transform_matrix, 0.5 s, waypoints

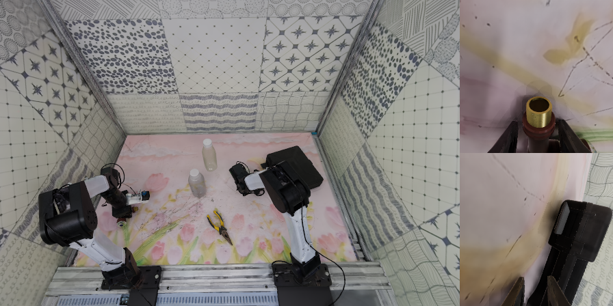R 413 -231 20, 56 -66 -50, 43 -28 86, 22. L 256 398 15, 0 0 -100, -93 -36 0, 41. Camera -129 -58 879, 63 0 -77, -1 -100 -1
right matrix: 0.703 0.434 0.563 0.413 0.700 -0.282 -0.656 -0.231 -0.126 0.856 -0.502 0.020; gripper: 0.022
left matrix: 0.356 -0.934 0.002 0.256 -0.934 -0.357 -0.001 0.398 0.002 -0.002 -1.000 0.015; gripper: 0.041

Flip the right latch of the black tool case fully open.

right matrix: 0.748 0.301 0.591 0.358 0.664 -0.321 -0.676 -0.251 -0.014 0.898 -0.440 0.063
left matrix: 0.357 -0.934 0.003 0.256 -0.934 -0.357 -0.003 0.398 0.003 -0.002 -1.000 0.015; gripper: 0.040
